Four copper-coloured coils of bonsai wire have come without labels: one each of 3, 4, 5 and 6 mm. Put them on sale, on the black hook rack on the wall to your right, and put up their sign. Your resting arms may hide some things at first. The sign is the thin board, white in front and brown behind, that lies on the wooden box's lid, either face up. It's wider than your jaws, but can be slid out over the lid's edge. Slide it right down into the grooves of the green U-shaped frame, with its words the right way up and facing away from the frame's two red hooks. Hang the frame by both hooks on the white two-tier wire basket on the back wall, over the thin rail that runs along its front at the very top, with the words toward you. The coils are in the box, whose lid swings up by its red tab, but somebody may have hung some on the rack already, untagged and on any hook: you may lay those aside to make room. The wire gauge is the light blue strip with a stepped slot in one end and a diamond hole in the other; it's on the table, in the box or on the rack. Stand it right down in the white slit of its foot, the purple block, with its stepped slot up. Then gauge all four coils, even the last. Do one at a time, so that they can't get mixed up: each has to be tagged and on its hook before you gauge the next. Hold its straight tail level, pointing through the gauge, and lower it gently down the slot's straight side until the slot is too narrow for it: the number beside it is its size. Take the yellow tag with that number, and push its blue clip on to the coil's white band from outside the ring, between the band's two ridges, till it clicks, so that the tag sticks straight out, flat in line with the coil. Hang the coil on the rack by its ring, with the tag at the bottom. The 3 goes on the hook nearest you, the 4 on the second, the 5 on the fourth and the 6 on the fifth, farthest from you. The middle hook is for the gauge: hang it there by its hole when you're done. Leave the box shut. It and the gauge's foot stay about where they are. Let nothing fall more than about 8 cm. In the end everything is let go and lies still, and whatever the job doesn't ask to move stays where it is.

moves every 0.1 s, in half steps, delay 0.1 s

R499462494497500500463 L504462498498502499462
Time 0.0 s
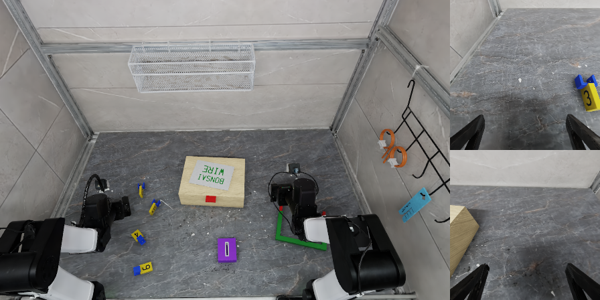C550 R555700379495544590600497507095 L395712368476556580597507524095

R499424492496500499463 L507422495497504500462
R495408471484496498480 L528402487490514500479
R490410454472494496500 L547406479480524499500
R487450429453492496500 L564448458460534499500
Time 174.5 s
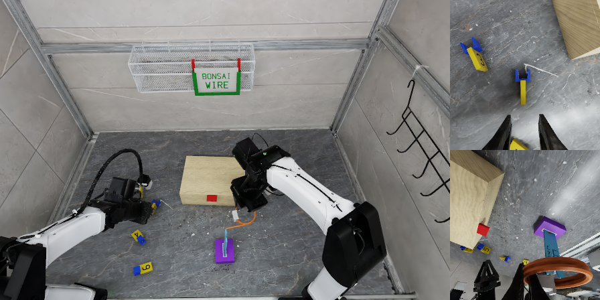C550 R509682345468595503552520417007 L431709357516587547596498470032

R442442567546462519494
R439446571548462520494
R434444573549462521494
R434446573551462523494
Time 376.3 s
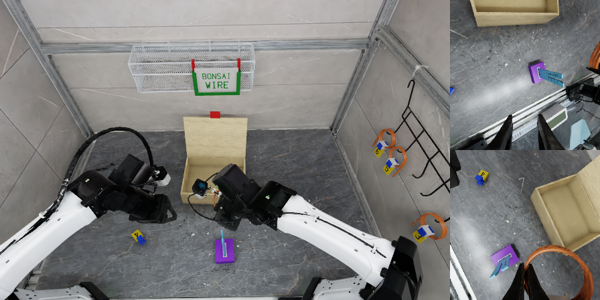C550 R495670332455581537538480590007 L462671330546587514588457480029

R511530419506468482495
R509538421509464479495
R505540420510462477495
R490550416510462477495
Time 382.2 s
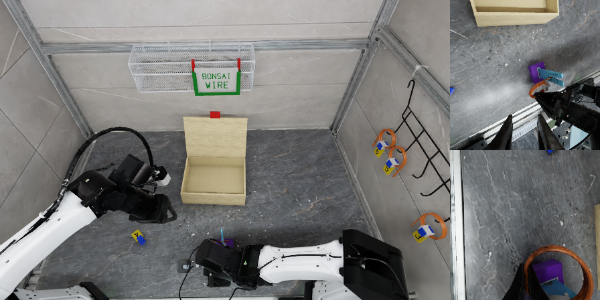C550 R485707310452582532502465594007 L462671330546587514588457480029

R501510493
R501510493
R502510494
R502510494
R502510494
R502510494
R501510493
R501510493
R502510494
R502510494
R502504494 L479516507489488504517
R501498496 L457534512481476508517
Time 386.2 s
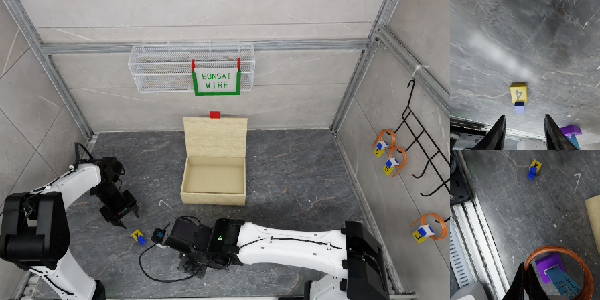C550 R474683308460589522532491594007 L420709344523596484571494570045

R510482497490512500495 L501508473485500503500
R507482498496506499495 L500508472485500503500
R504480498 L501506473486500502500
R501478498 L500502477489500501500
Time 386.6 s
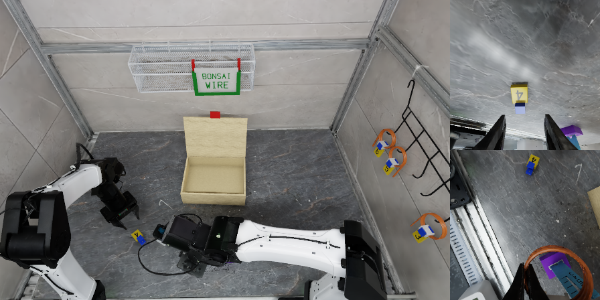C550 R475683308462590521536494593007 L420710342523596481571497570045

R500482500 L500500484492500501500
R501488498 L500500490
R503496500 L501500496
hold
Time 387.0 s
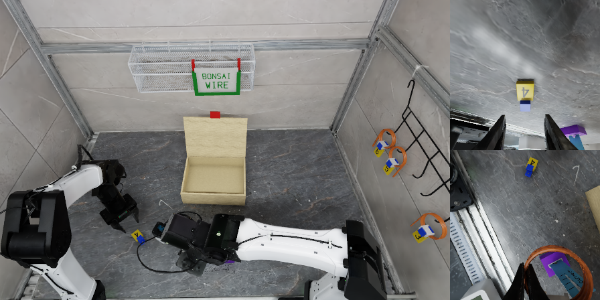C550 R475681308462590521537494593007 L420710340522595478571500570045

R500496500
R499496502
R499496502
R497496500
R497496500
R499496502
R500496500
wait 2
L505518497
L509534492502502501500
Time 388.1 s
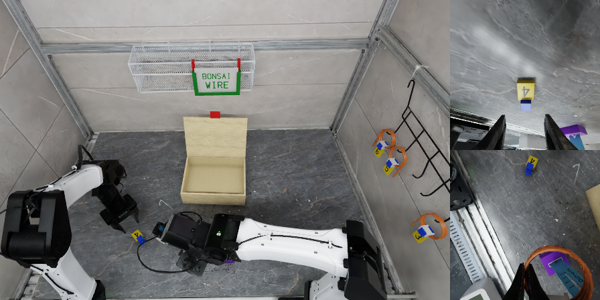C550 R475681308462590521537494593007 L420710340522595477571500570045

L509536492
L507534498
L506530505507500501500
L506528505507500501500
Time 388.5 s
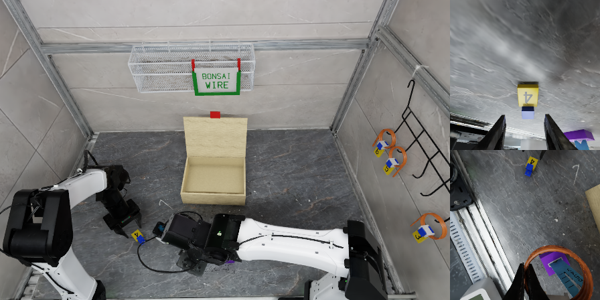C550 R475681308462590521537494593007 L422716338522595476572501569045

L506526502
L505524507
L503522505
L503518505
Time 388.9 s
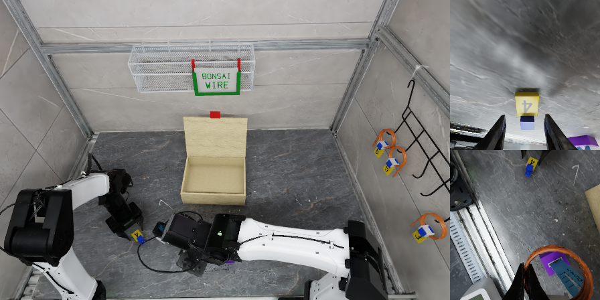C550 R475681308462590521537494593007 L423719337521595477572501569045

L502518504
L503518502
L503516502
L503512502
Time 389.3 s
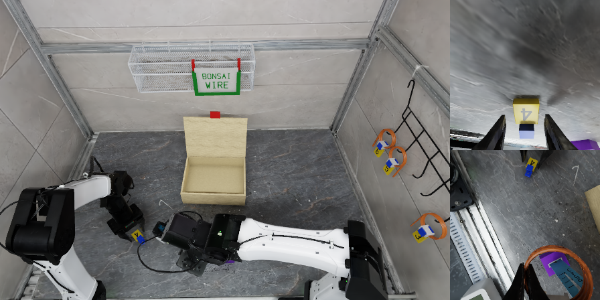C550 R475681308461590521537494593007 L423721337521595477572501569045

L501508506
L500504503
L500504503
L499504502
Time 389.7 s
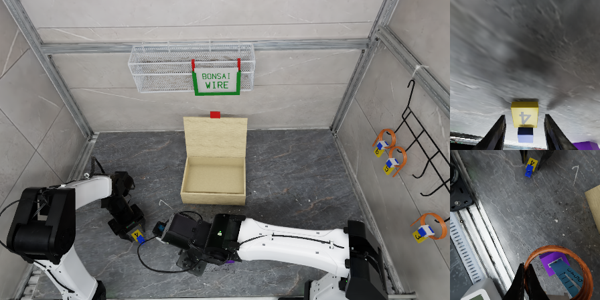C550 R475681308461590521537494593007 L423722337521595478572500569045

L499504502
hold
hold
hold
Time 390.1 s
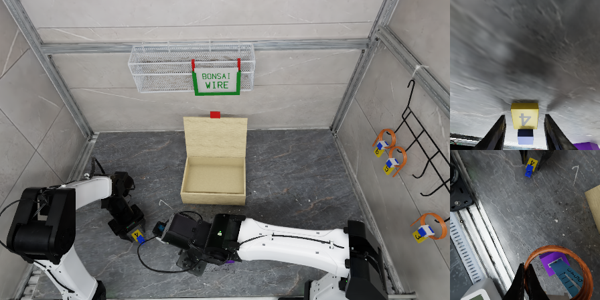C550 R475681308461590521537494593007 L423722337521595478572500569045

hold
hold
hold
L500500500497500500460
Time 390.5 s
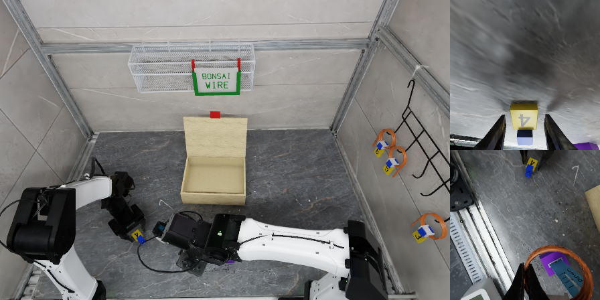C550 R475681308461590521537494593007 L423722337521595478572500569045

L500500500497500500460
L500500500500500500473
L500498500500500500474
L500500500500500500474
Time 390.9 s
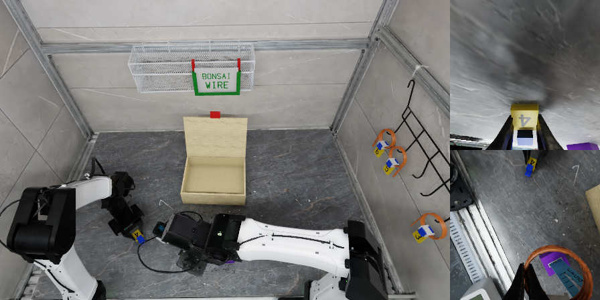C550 R475681308462590521537494593007 L423722337521595478572500569027

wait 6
L500464500
L501428498
L500396500
L500376500
L499406494
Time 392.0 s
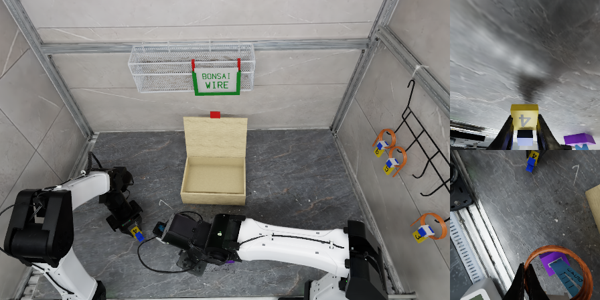C550 R475681308462590521537494593007 L423712339521595479572499569027

L500444484
L498476480494500501490
L500484487
L499486494
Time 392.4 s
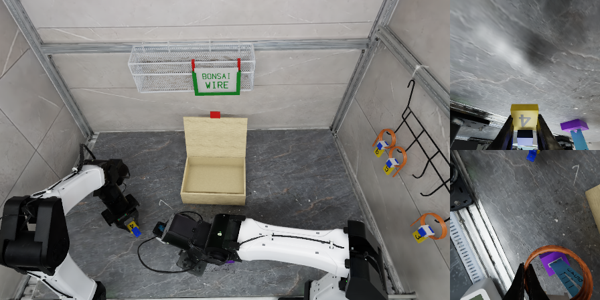C550 R475681308462590521537494593007 L423706337521595477572501569027

L500486500
L500486503
L500488503
L501490506
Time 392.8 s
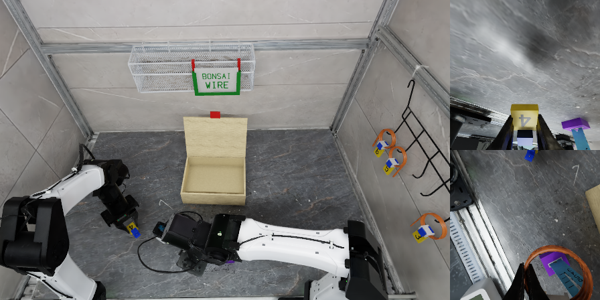C550 R475681308462590521537494593007 L423705337521595477572501569027

L500494503
hold
hold
hold
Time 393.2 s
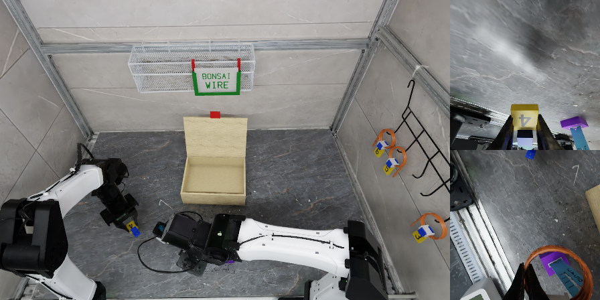C550 R475681308462590521537494593007 L423705337521595478572500569027

R505492509489514501495 L517484501514506498490
R512486520480526502495 L533468500529512495490
R519478528470538502495 L546454500543518494490
R519472528466544504495 L550452501546520493490
R518470522463544504495 L552458505546520493490
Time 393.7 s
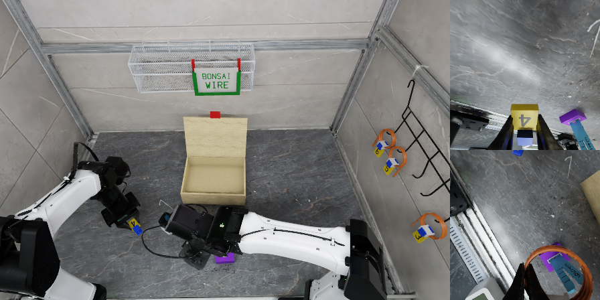C550 R478678313463591519550502586007 L429696336521598494578487561027

R519480518460544502495 L552462508546520493490
R520484516459544501495 L550464511547518492490
R519486515457546499495 L549460516549518493490
R519486515457546499495 L549458521552518493490
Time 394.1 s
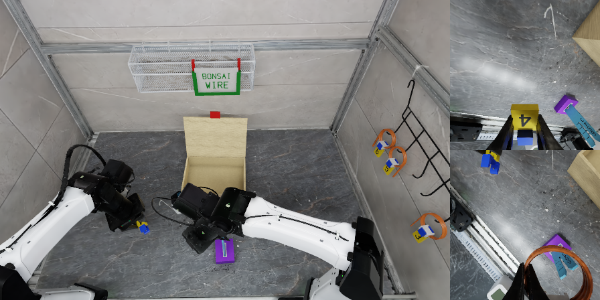C550 R481675318464592513568516571007 L437688334526596513583471547027

R518486512457546499495 L553456524553518494490
R520488513457546499495 L553454527555518492490
R520488513459546501495 L555450531556518491490
R518488512459546501495 L555446533557518492490
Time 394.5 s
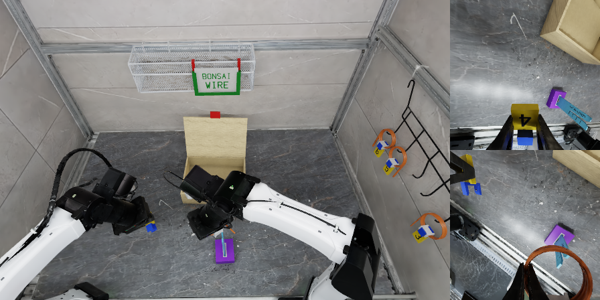C550 R484672323464593507582528550007 L445681333532589532587459528027

R517488514459546501495 L557444535559518490490
R516490512458546502495 L558440536560518489490
R517492514456546501495 L558436536563516488490
R516492512456546501495 L560430537563518488490
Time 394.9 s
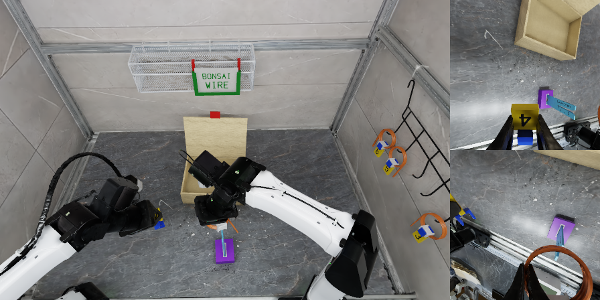C550 R488670327463593501590536525007 L452674333539579547587452508027

R514492511456544501495 L563424537566518488490
R514492511456544504495 L563420540566518488490
R515494510456546504495 L564418535568518488490
R514494511456546504495 L564414535570518486490
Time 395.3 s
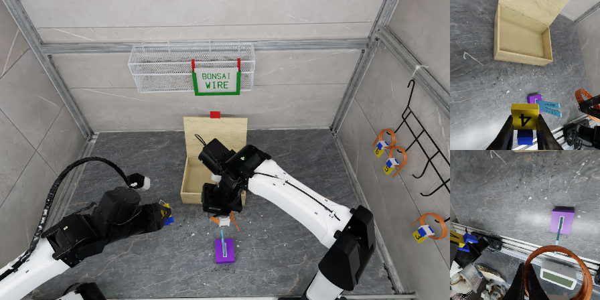C550 R491669331461592494592539497006 L460667334548565559586450486027

R513494513456546504495 L565408531571520485490
R512496514455544505495 L565402531569520483490
R513498513453544504495 L567396528571520482490
R513498513453544504495 L567394525572520480490
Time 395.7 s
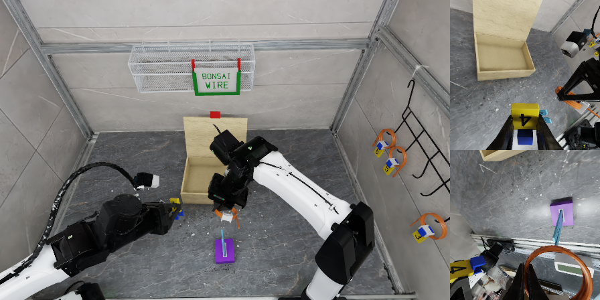C550 R494669336457589489587539470006 L468660335557548567581454464027

R510498513452544506495 L567394522572520480490
R510498513454544507495 L565392518572520480490
R510498513454544507495 L566390517572522480490
R510498513453544508495 L565388511573522479490
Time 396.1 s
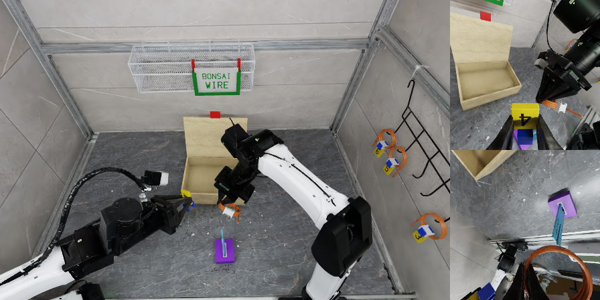C550 R498669340451586485576534445006 L477651336566528570575463444027

R510500513453544508495 L565386505573524479490
R509502515450544509495 L565384498571526477490
R508502512450542509495 L563382494573528476490
R508504512449542510495 L560382492573528476490
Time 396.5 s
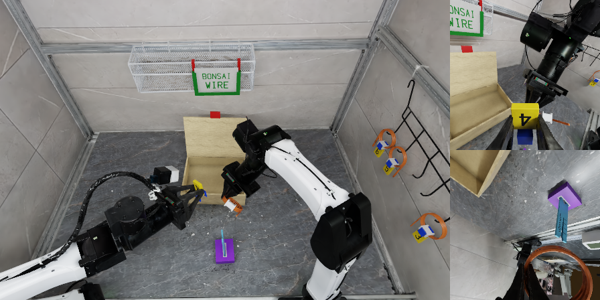C550 R500670345445582483561526425006 L486642338574509567567477429027

R510504513449542510495 L558382488575528476490
R510504513446542511495 L551390487570526476490
R510508513446542511495 L546396488567524474490
R502508504455530508495 L529422492553516475490
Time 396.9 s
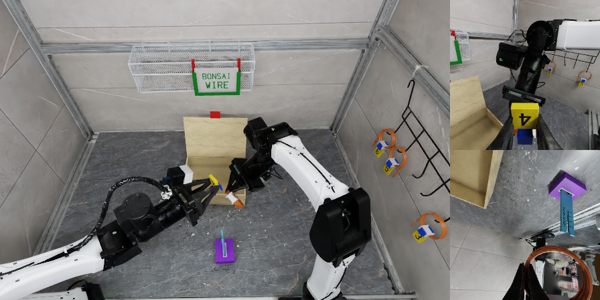C550 R503670349438576482542513410006 L496637337583495556556493417027

R497504495467518507495 L519446495543510475490
R491502485475508506495 L511468499534504476490
R493504487478504505495 L509492502529502480490
R493506487481502505495 L506498502524502483490
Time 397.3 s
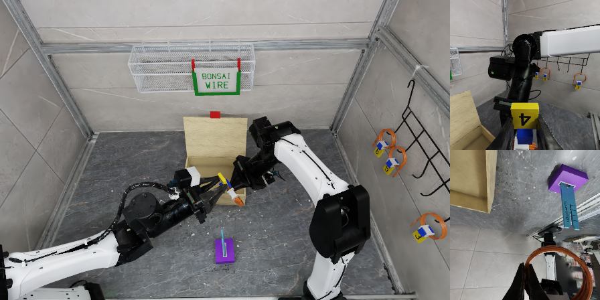C550 R504670350435574482536508407006 L500639338584487552552498415027

R493506487482502504495 L500490500522502482490
R494506488485500503495 L497476498523500480490
R499502489489500501495 L496476499522500482490
R499500492492500501495 L497484500521500483490
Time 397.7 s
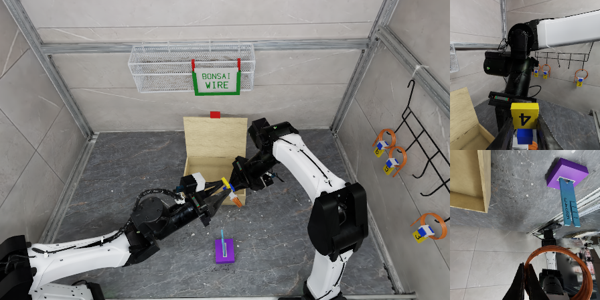C550 R503671349434572478535503406006 L502644339585486551552499414027

R499498494 L497486500518500484490
L497482498518500484490
L494476498518500484490
L492474497518500484490
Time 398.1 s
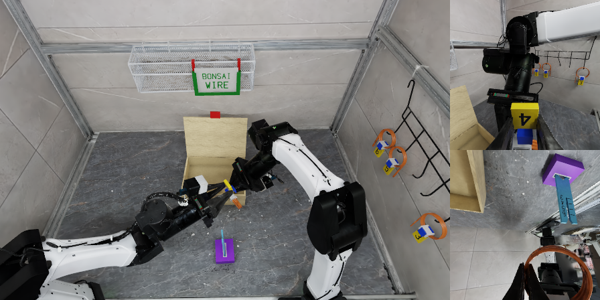C550 R503671348434571476535501406006 L503647340585485551552499414027

L492476497517500485490
L494482498516500487490
L494484498516500487490
L494486498516500487490
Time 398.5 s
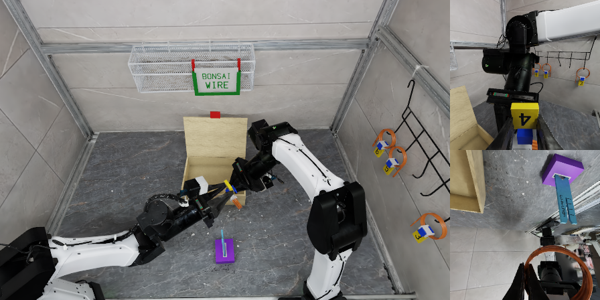C550 R503671348434571476535501406006 L503648340584484551552499414027

L492480497516500487490
L491474495517500485490
L491468495517500485490
L491470495517500485490
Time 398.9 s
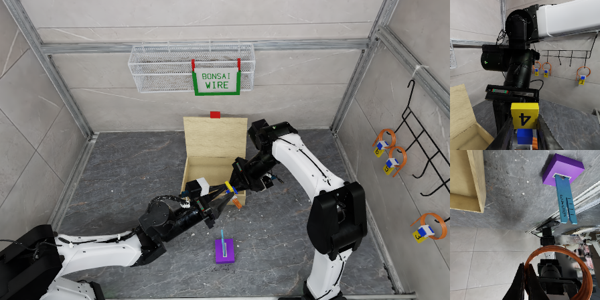C550 R503671349434571476535501406006 L504649340584484551552499414027

L491472495516500487490
L491472495516500487490
L491472495514500488490
L491468495514500488490
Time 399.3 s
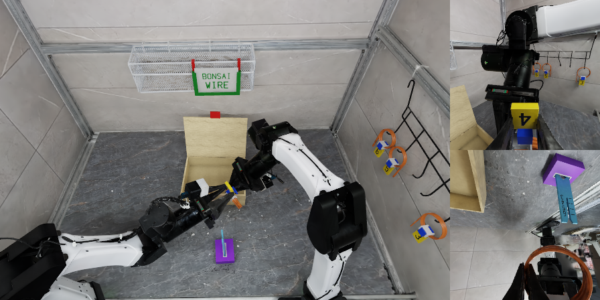C550 R503671349434571476535501406006 L503649340584482551552501414027

L492468494512500489490
L494474495509500492490
L497484498505500494490
L498492499
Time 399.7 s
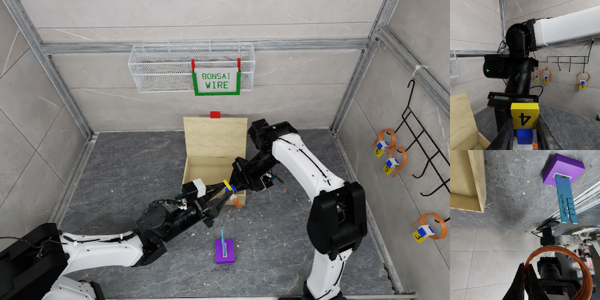C550 R503671349434571476535501406006 L503646340583476550552503414027

hold
hold
L502504501
L502504501
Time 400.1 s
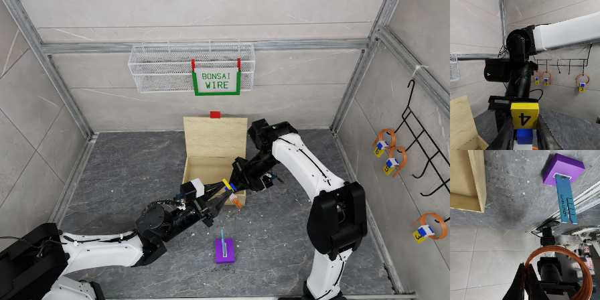C550 R503671349434571476535501406006 L502645339583475549552503414027

L502504501
L502504501
L502504501
L502504501
L502504501
L502504501
R503502502 L500506503
R506502505501502498495 L502510504498500503490
R508502506 L502512507
R511500509501504498495 L502512507498498503490
R513500510 L502512507
R513500510500504500495 L501510506498498503490
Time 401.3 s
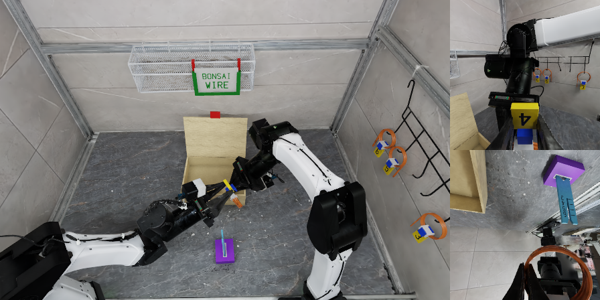C550 R504671349434571477534501406006 L503647340583477550552503415027

R508500506 L499510507
R506502502 L499510507
L500510510498498503490
L499510507
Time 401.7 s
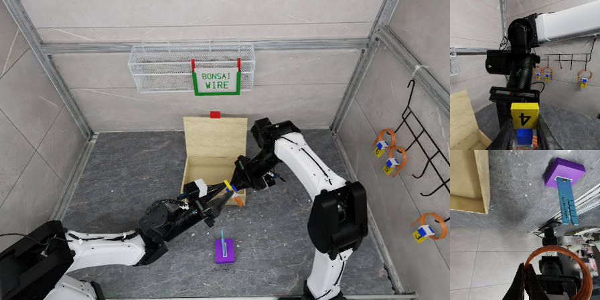C550 R504671350433571478533501406006 L503649341584479551552503415027

L498502506
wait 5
L502502501
L502506501499500502490
L503508502
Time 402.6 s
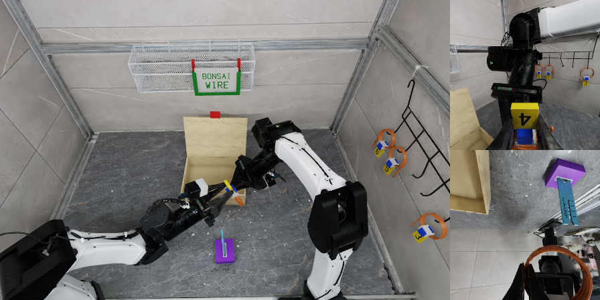C550 R505671350433571478533502406006 L503651342583481551553502415027

L502506501
L503508502499500502490
L503508502
L502508501
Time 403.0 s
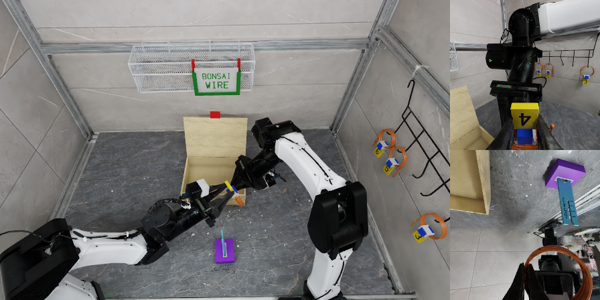C550 R505671351433571478533502406006 L504651342584481551553502415027

L502506501
L502506501
L502504501
L502504501
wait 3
R498496499 L502508501498500503490
R497494498500500503495 L502512501
R495492496 L503518502495500506490
R494490495499500504495 L503522502495500506490
R492486497499500507495 L503526502494500508490
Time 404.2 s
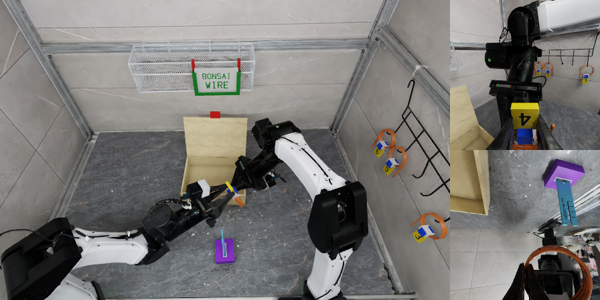C550 R505671350433571478533501406006 L504652342584481551552502415027

R491484495499500507495 L503530502493500509490
R489482494498500509495 L505536504491500511490
R488480493497500510495 L505540504490500513490
R489480494497500510495 L505540504490500513490
R489480494497500510495 L505540504490500513490
R489482494498500509495 L505538504491500511490
R489482494498500509495 L505538504491500511490
R489482494498500509495 L505536504491500511490
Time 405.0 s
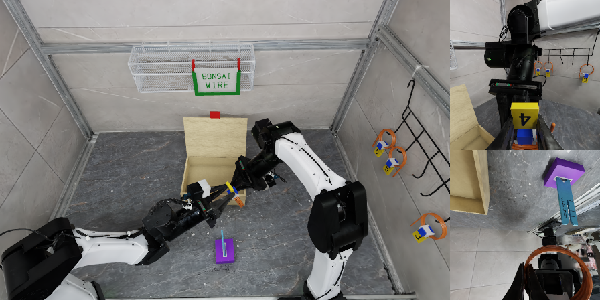C550 R505671350433571477533501406006 L504653342584482551552502415027

R491482495498500509495 L502534504491500511490
R491484495499500507495 L500528503493500509490
R492484497499500507495 L500528503494500508490
R492484497499500507495 L500528503494498508490
R494484498499502507495 L500526503494498508490
R492484497499500507495 L500526503494498508490
R492486497499500507495 L500524503494498508490
R494486498501500506495 L500524503495498506490
R494486498 L500524503495500506490
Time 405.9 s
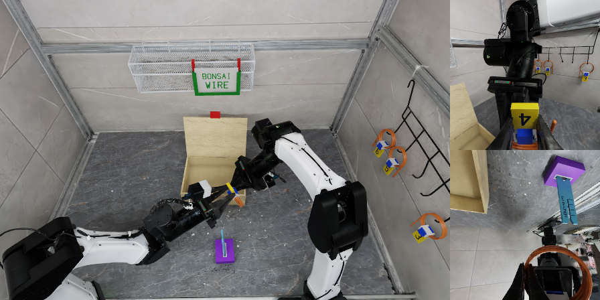C550 R504671350432570477533501406006 L504654342584483551552502415027

R496488499 L500524503494500508490
R497490500 L500524503494500508490
R498492499 L502524501494498508490
R500492500 L502524501494498508490
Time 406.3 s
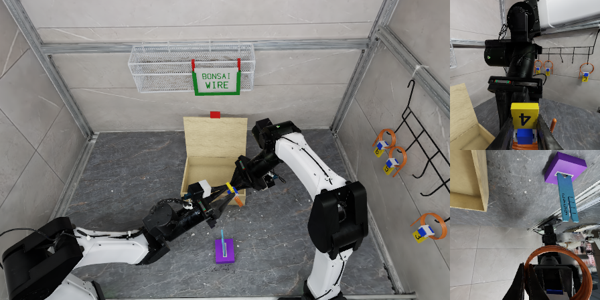C550 R504670350431569477533501406006 L504654342584483551552502415027

R500494500 L502526501494500508490
R500494500 L502524501494500508490
R500494500 L502526501494500508490
R500494500 L502526501494500508490
R500494500 L502526501494500508490
R500494500 L502524501494500508490
R500494500 L502526501494498508490
R500494500 L502526501494498508490
R500494500 L502526501494500508490
R500496500 L502526501494500508490
R500496500 L502526501494498508490
L503528502495498509490
L503528502495498509490
